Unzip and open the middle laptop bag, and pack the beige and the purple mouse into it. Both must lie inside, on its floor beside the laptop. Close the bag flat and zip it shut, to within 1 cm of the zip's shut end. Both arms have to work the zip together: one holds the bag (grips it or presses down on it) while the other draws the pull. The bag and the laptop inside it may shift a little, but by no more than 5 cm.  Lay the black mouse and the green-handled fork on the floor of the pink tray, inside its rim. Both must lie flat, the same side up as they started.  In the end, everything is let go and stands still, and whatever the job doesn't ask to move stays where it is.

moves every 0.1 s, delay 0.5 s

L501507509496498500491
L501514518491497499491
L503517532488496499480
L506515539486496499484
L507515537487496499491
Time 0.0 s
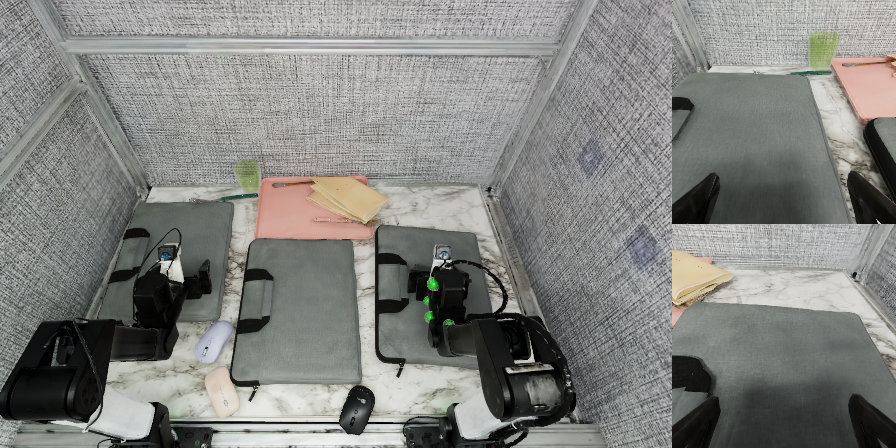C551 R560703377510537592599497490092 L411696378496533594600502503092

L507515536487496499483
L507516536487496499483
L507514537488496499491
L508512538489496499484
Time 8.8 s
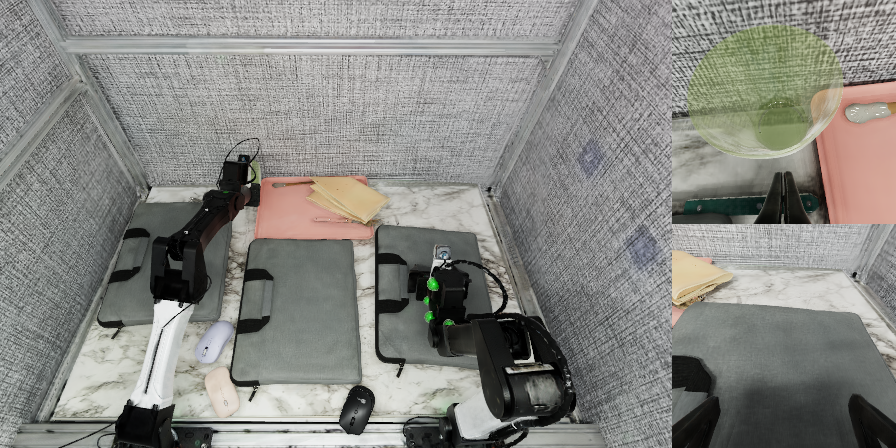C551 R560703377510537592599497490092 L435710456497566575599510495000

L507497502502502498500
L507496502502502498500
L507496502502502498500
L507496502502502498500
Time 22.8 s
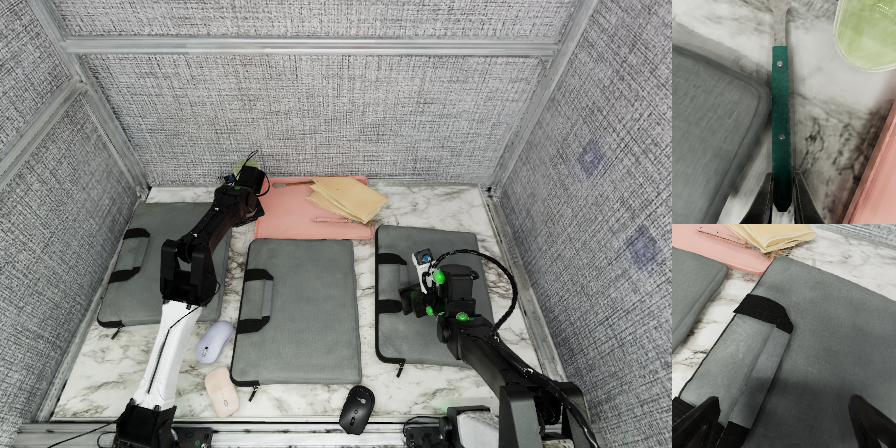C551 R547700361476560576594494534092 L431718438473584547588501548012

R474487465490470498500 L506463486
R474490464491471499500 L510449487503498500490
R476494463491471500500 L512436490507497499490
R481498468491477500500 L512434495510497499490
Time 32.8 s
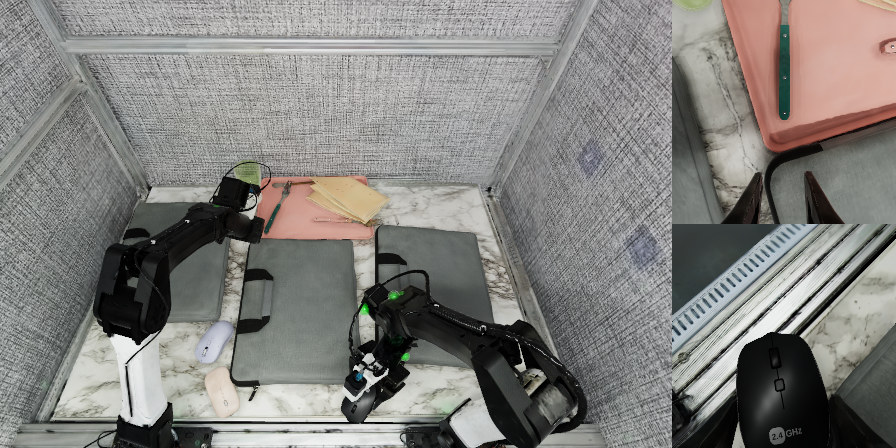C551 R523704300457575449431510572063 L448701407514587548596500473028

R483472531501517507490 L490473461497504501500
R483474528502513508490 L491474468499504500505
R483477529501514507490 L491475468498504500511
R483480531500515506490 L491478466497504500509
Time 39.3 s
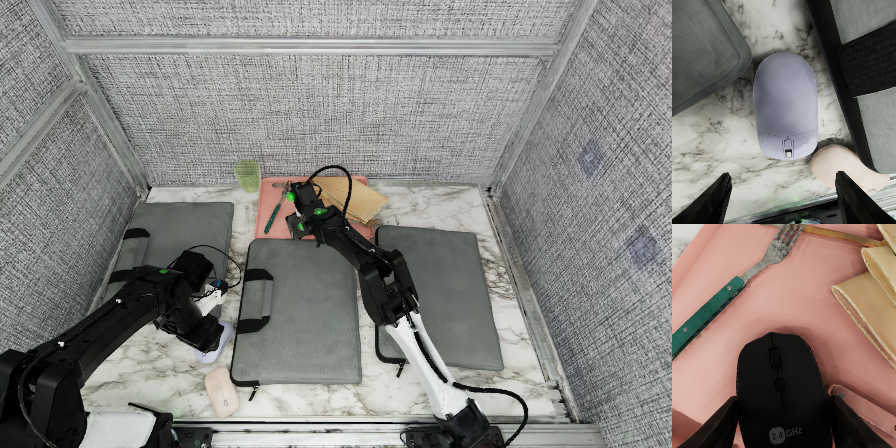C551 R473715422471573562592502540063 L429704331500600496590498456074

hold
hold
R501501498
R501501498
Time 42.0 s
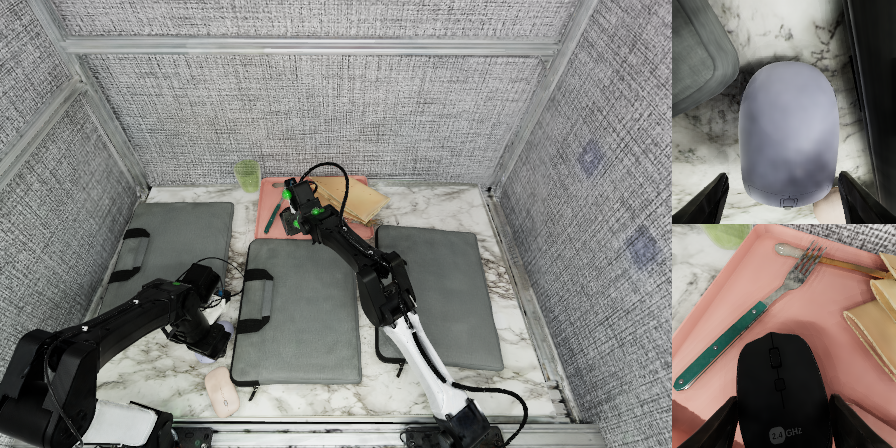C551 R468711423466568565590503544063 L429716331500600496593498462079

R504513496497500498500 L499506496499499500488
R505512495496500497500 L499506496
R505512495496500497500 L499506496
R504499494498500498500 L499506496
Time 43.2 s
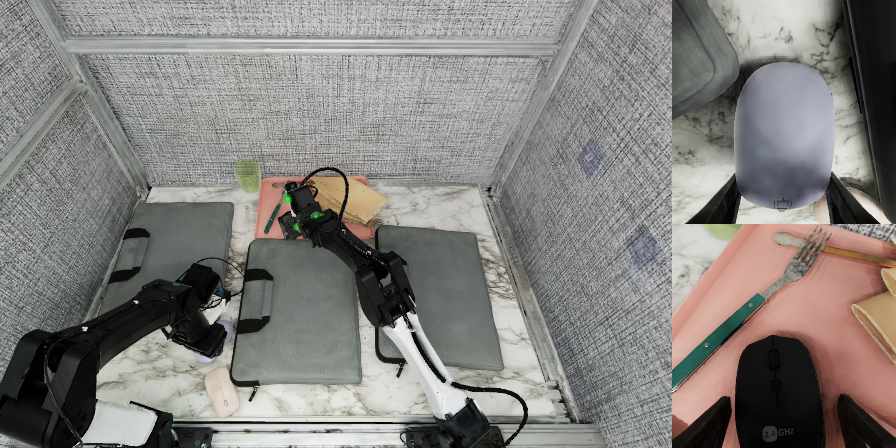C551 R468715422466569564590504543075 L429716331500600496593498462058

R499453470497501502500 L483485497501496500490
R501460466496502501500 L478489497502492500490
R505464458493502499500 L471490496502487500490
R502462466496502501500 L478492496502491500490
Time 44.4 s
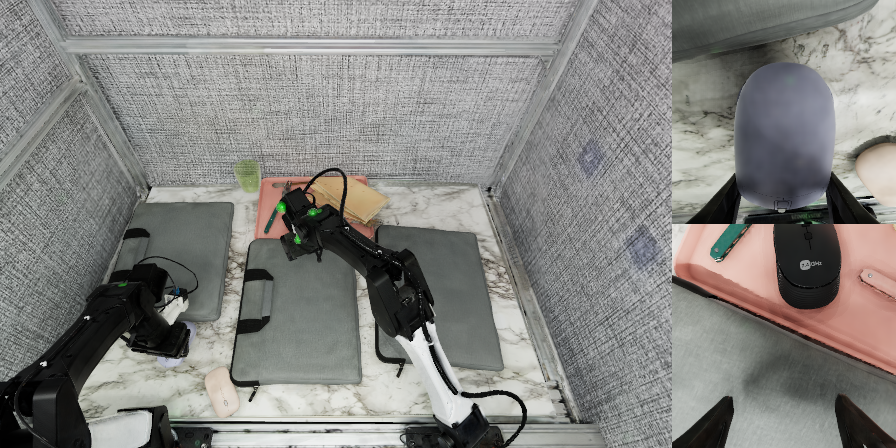C551 R475706392478589540590504542072 L411707326501600496599498486058

R501462453493501501500 L478510501504491502490
R500465463495501501500 L485510502503495502490
R501468465495502501495 L490514502502497501490
R503471465494502501495 L494518502
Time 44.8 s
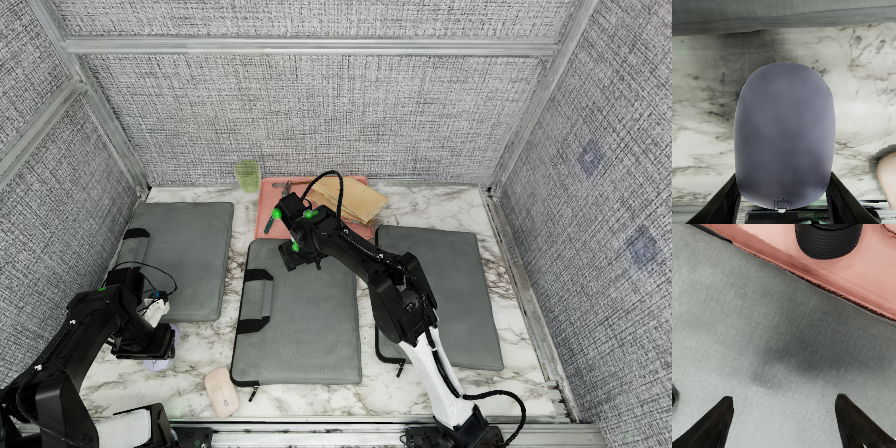C551 R476703381482594530591504542072 L403708324502600496600498500058

R501473468496501501500 L497521496498500500490
R499475472498500502500 L501520492496501499490
R498482478498500501500 L500512495
R500488482498501500500 L498507497
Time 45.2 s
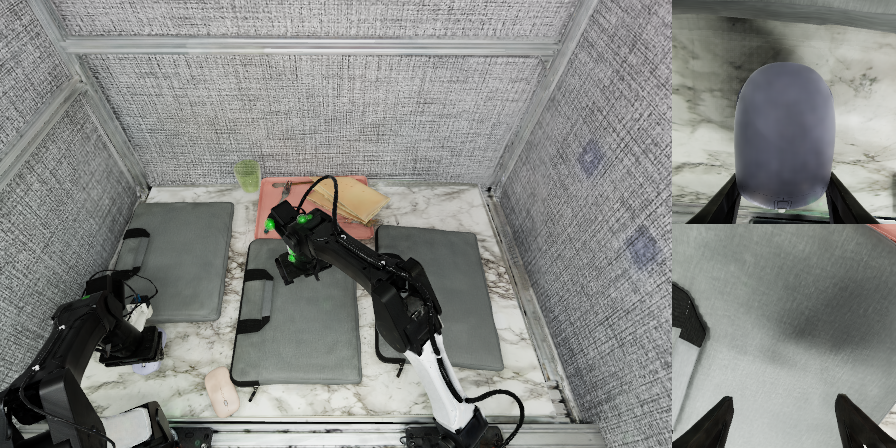C551 R476700368485597520590505543071 L397710324502600499599499512058

R501492489498502500500 L498507497499500500518
R501497493498502500500 L499507497499501500518
R501501496499502500500 L499506497499501500514
R500504497499502499500 L498502499
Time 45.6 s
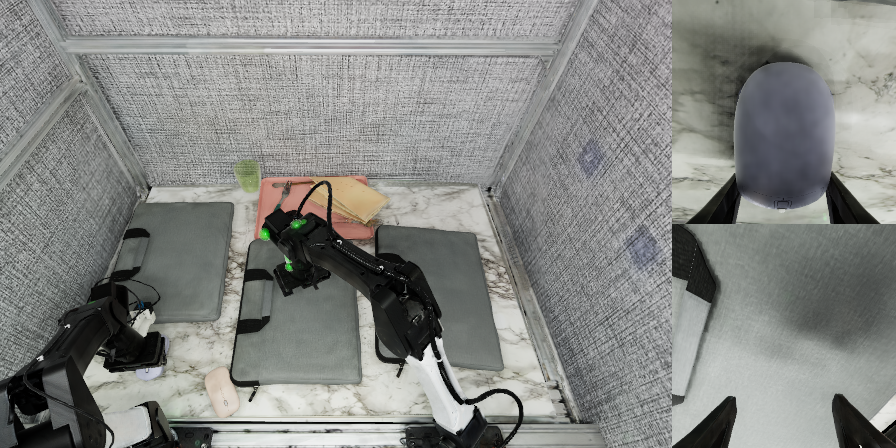C551 R476699359488599512590505543068 L397716323503600497599498512058

R500506498499501499500 L502489491496500499500
R499506499499501499500 L506477482492500497500
L506477483492500497500
R498496500 L505466488495495498500
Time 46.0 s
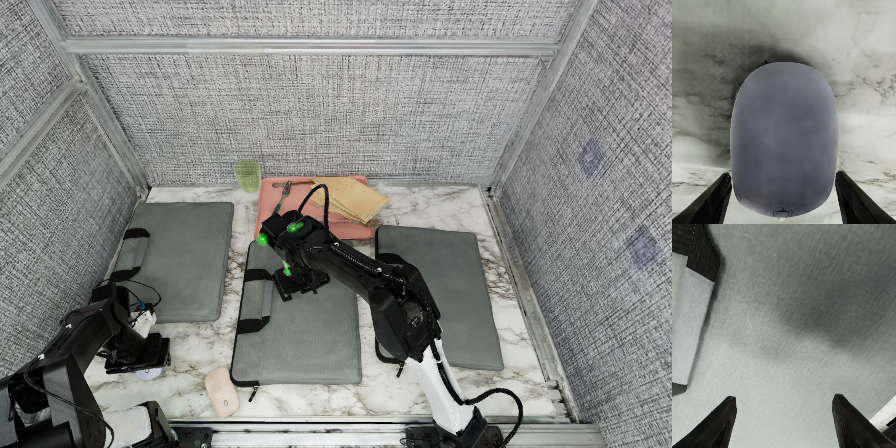C551 R476700356490599509590505543068 L398717322503600496599498512075

R498492500 L505459490496489499500
R498491500 L506454491496485500500
R498491500 L517457494500480502500
R498491500 L530464493502476503500
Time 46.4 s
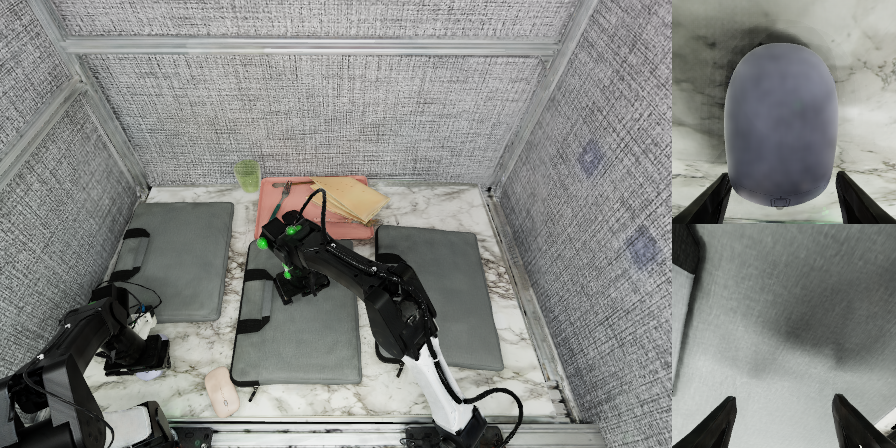C551 R477704355493600506590504543068 L398715320504600493599497512075

R498491500 L527476492501481502500
R498491500 L530484490500480501500
R498491500 L533490489500480501500
R498492500 L534493489500484501500
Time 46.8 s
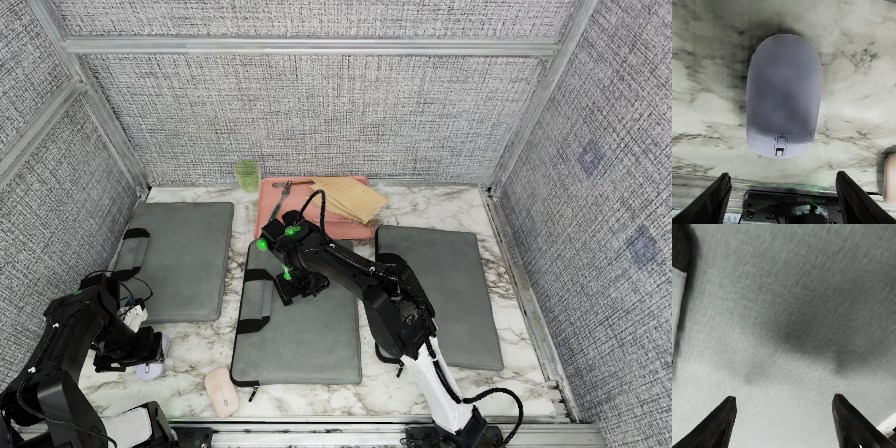C551 R477705355493600505590504543068 L398704320505600492598497520075

R499492501 L536494486500483501500
R499492501 L537497484499481500500
R499492501 L532498485499483500500
R499494501 L531498484499482500500
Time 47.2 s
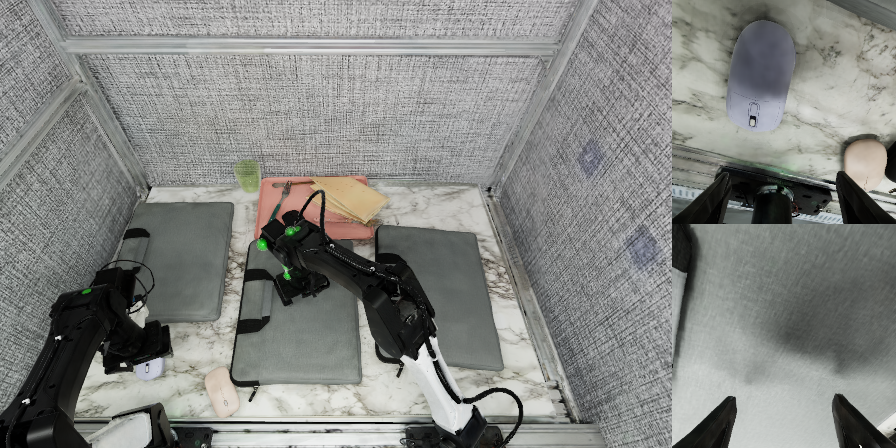C551 R477705355493600505591504542068 L407698320504600495594498534075

R500497501 L533498482499482500500
L528498483499485501500
L529498481499487500500
L530498481500487500500
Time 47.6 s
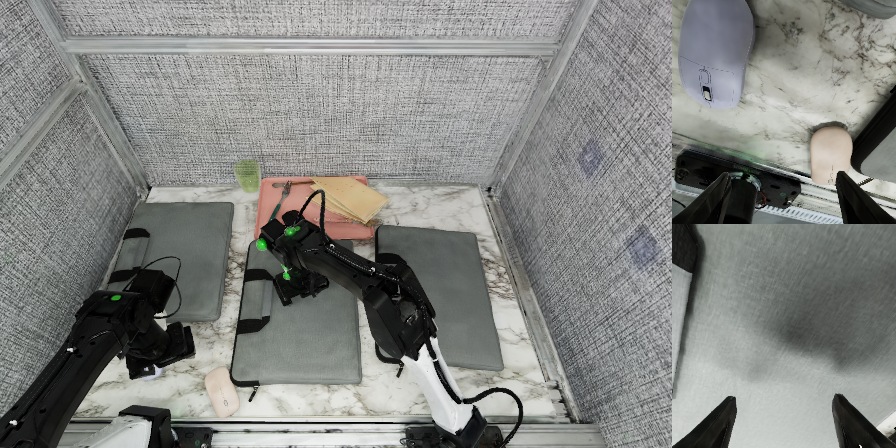C551 R477704355493600506591504542068 L420697318503600498592498540075

L522498484500490500500
L522501487501493499500
L522503490502495498500
L519503492502497499500
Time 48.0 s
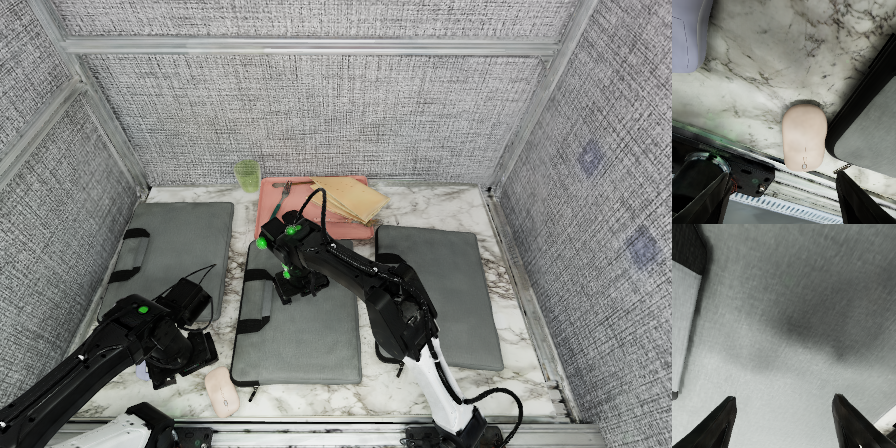C551 R476703355492599507591505542068 L431696314504600498589498546075

L512509493501498500496
L507514494500499501500
L503512495
L501512496
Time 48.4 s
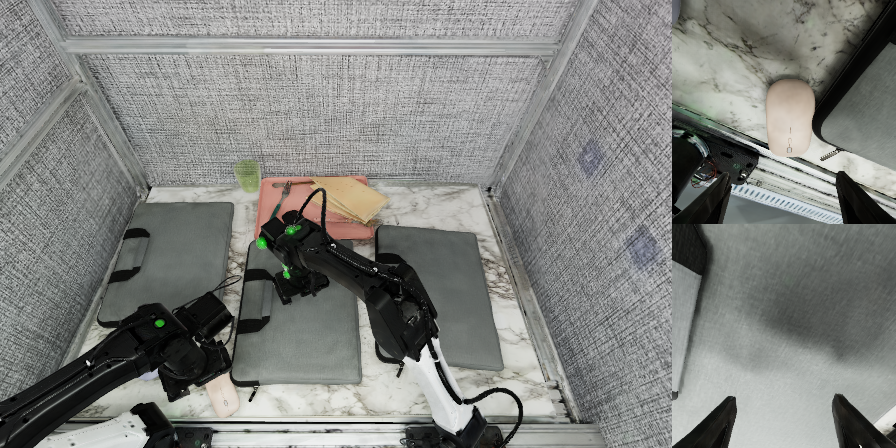C551 R476703355492599507591505542068 L439697309504600499587497549075

L500511498
L499510497
L499508498500499501500
L499507499
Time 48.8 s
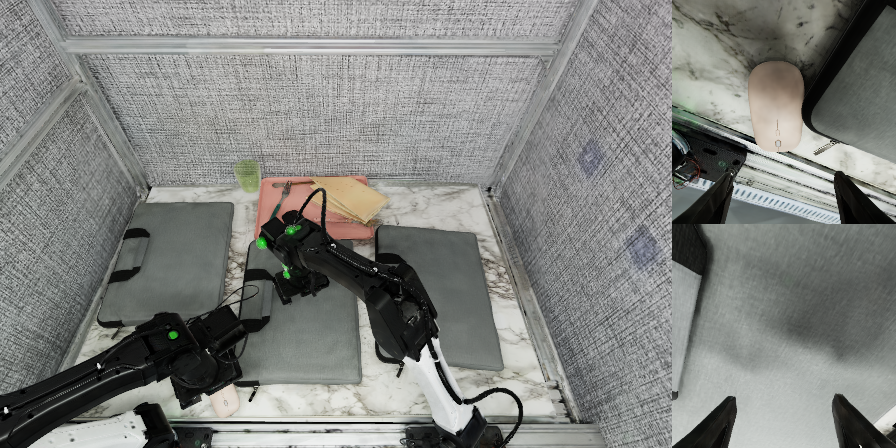C551 R476703355492599507591505542068 L444700307505600499588496548072

L498507499
L496508497499499502500
L495507496
L495507496499499503500
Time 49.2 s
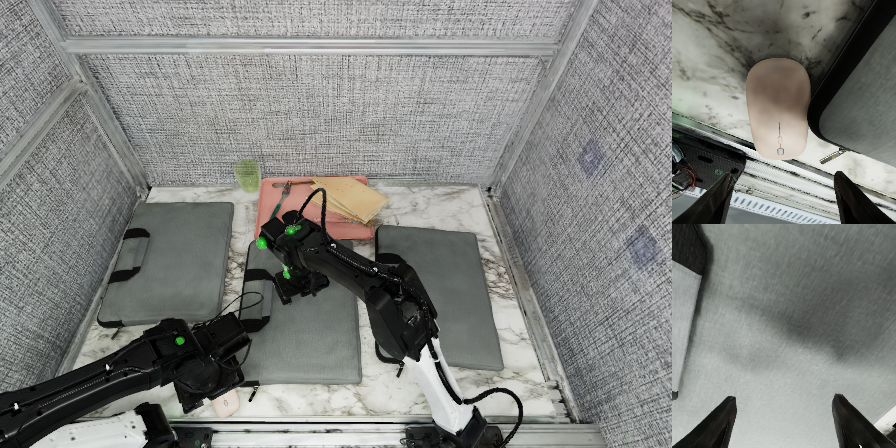C551 R476703355492599507591505542068 L444704306504600499588497547072

L496504496
L497501498
L498500498
L497500498
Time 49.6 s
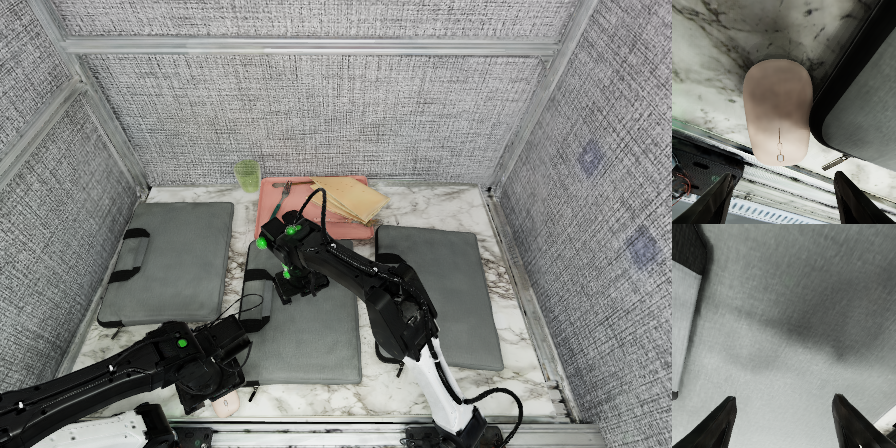C551 R476703355492599507591505542068 L443706306504600499588497547072

L497500498
L497500498
L497500498
L497500498
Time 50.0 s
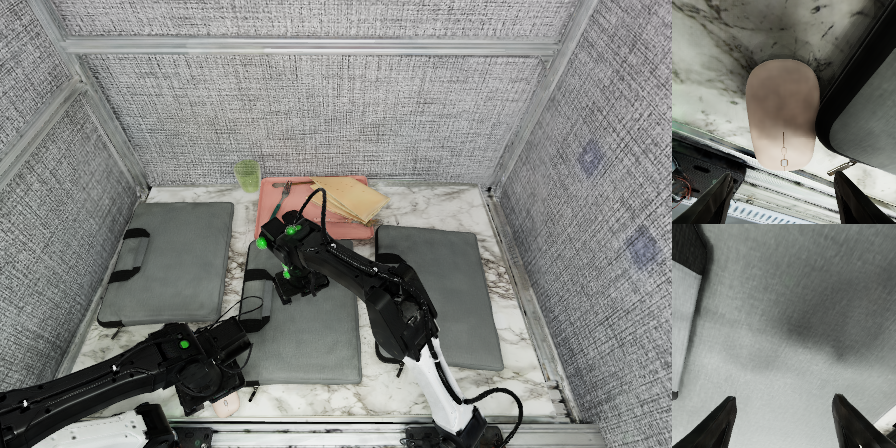C551 R476703355492599507591505542068 L443708305503600498588498548072

L497500499
L497500499
L497500499
L498500500
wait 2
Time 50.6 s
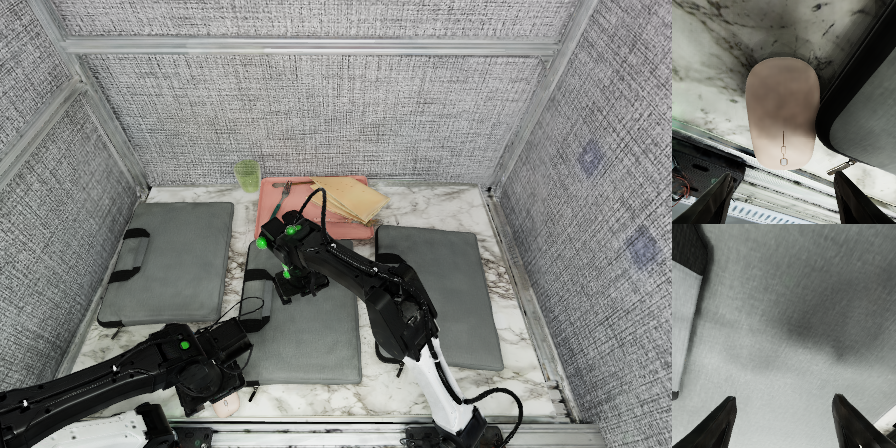C551 R476702355492599507591505542068 L443708305503600498588498548072

hold
hold
L503505500500499499500
L505511499501498498500
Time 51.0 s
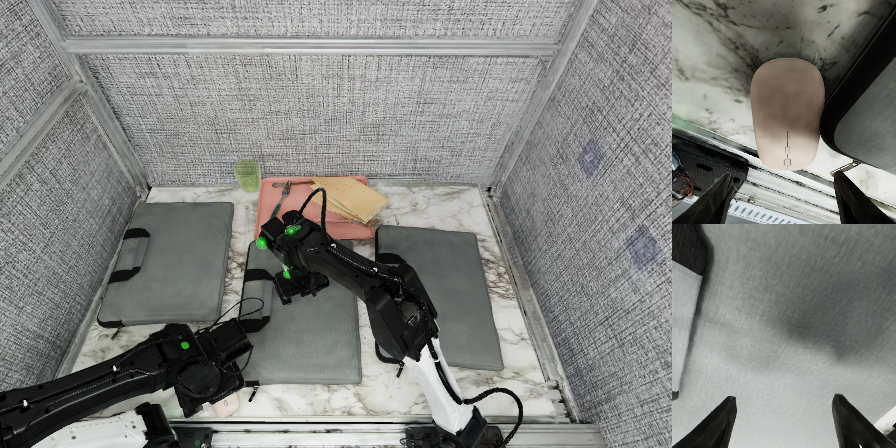C551 R476702355492599507591505542068 L442708305502600498587499549072

L507516501502499497500
L510517504503499495500
L511516506503499495500
L510516506503499495500
L506516503501499498500
L502515500500500500500
L502510500
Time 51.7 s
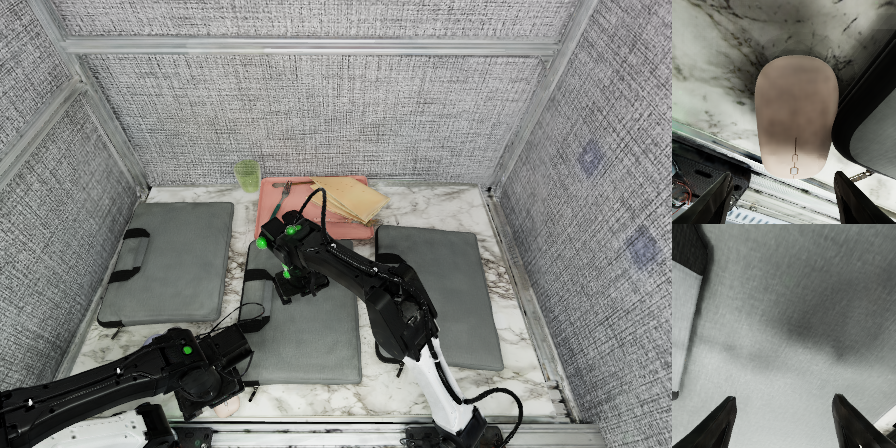C551 R476702355492599507591505542068 L442711304501600497587501549072

L504505502
L506501504501499497471
L506500504501499497471
L505500503501499498485
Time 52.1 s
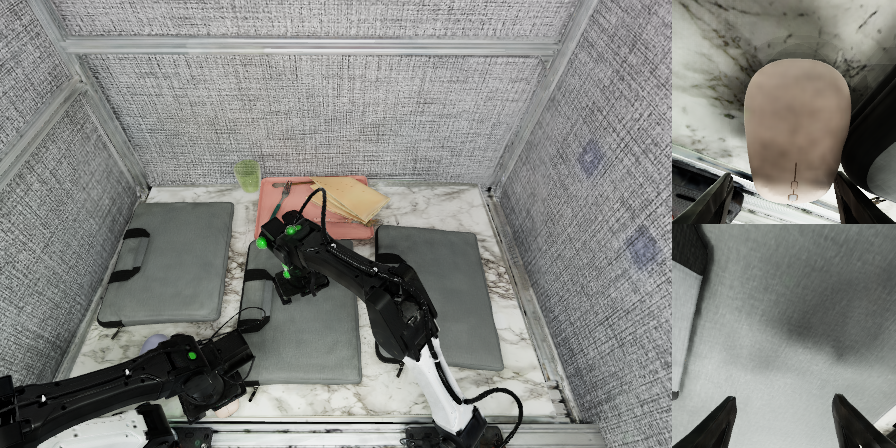C551 R476702355492599507591505542068 L442717303501600497587500549072

L505500503501500498488
L505500503501500498488
L504500502501500498488
L503500502
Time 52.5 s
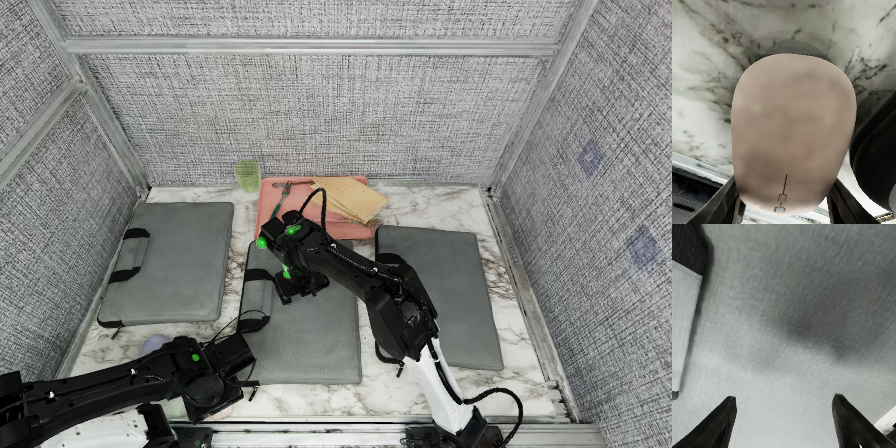C551 R476702355492599507591505542068 L441718303500600497587501549057

L503500502
L503500502
L503500502
L494493502499503500490
L485485503498507501490
L480480509499515501490
L476476512499523501490
L474481515499529501490
L471486516499533502490
L467491517499534502490
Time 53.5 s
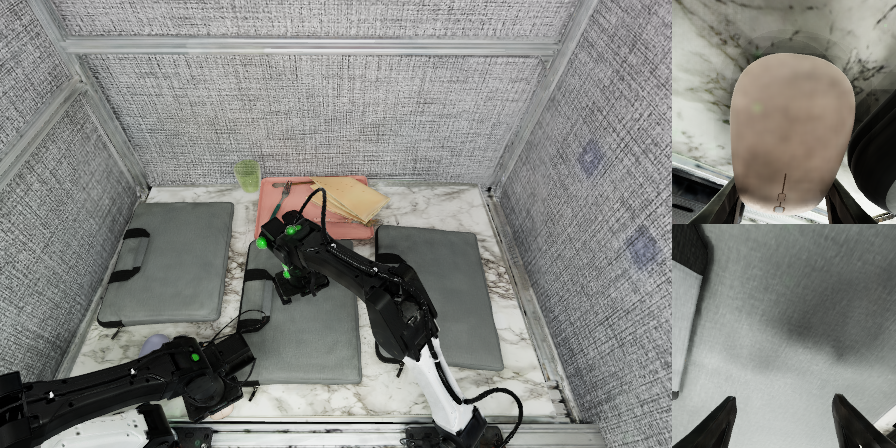C551 R476702355492599507591505542068 L441718304501600497587500549057

L465492520499535502490
L466494523500528502490
L468496526501521502490
L478496521502515501490
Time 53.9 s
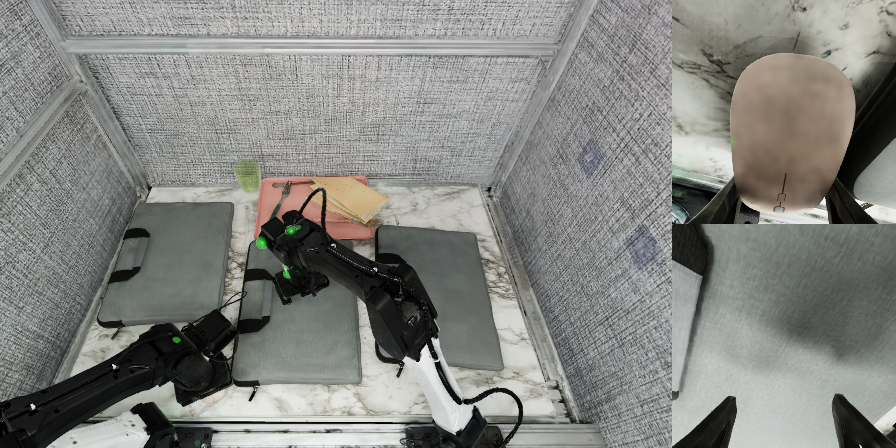C551 R476702355492599507591505542068 L436714311504600500593496537057

L485501517502509500490
L490506513502505500490
L493512502498503500490
L495515491495502501490
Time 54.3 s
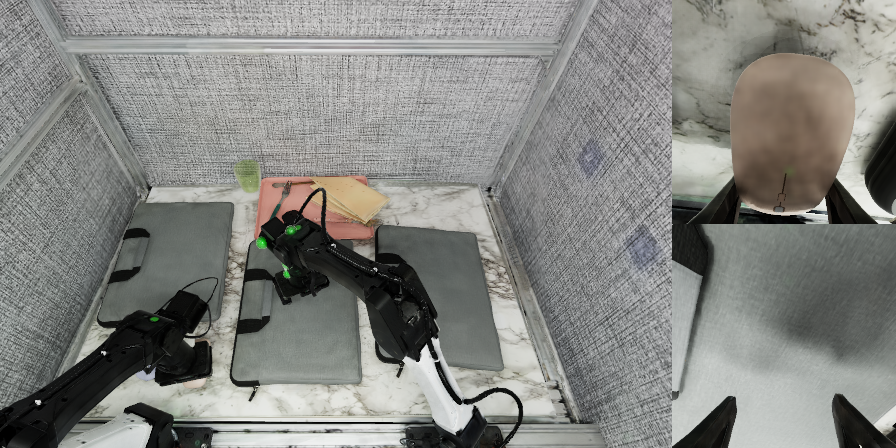C551 R476702355492599507591505542068 L425713317503600499598498518057

L497512486494502501490
L498505489495502500490
L498502490496502500520
L498502490496502500520
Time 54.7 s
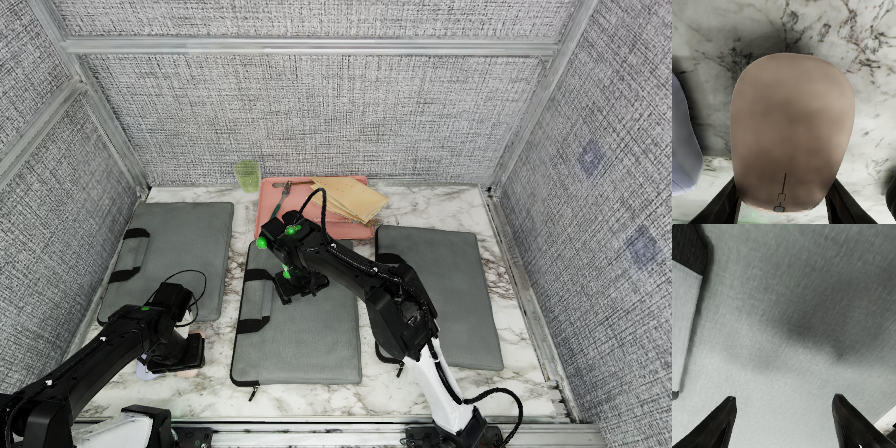C551 R476702355492599507591505542068 L420715323503600501599497512057

L498502490496501500515
L498501491496501500500
L499500492496501500500
L500500493497501500500
